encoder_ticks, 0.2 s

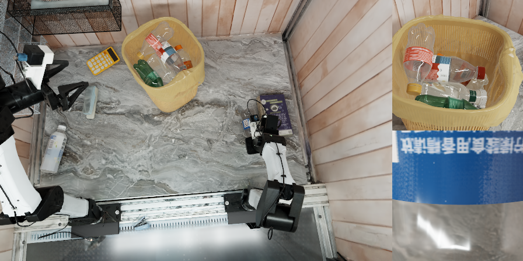R joints -15 77 36 -37 -3 -20, 224 -353 26, 20 1 -98, 9 -100 1, 29. L joints 1 98 140 -78 49 25, 350 187 488, 56 -73 -39, -78 -62 6, 80. Camera 21 -95 1075, 26 -2 -97, -8 -100 0
1880,2923,2453,1622,2014,1824,29,2061,3158,3639,1159,2601,2329,80

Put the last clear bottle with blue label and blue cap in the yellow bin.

1878,2904,2475,1565,2012,1823,5,2061,3158,3639,1159,2601,2329,80
